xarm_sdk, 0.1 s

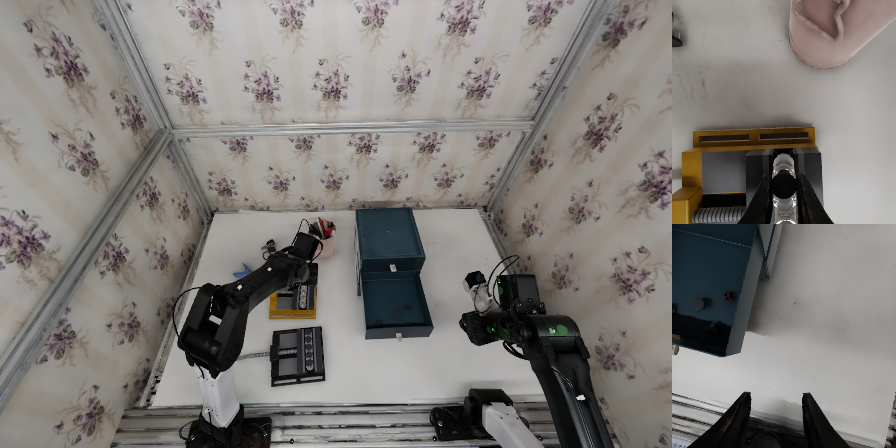R 177 -295 200, 47 9 -88, 21 -98 1, 39. L 410 125 72, 46 -3 -89, -8 -100 -1, 16. Camera -114 34 904, 66 -2 -75, -5 -100 -2
right.set_servo_cartesian([177.4, -295.3, 199.9, 179.6, -28.4, 12.2])
right.set_gripper_position(380)
left.set_servo_cartesian([410.2, 125.2, 71.8, -179.6, -27.5, -5.0])
left.set_gripper_position(156)

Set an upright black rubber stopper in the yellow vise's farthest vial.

right.set_servo_cartesian([177.2, -295.3, 199.8, 179.6, -28.3, 12.2])
right.set_gripper_position(391)
left.set_servo_cartesian([407.8, 126.9, 62.2, -179.0, -25.7, -5.3])
left.set_gripper_position(116)
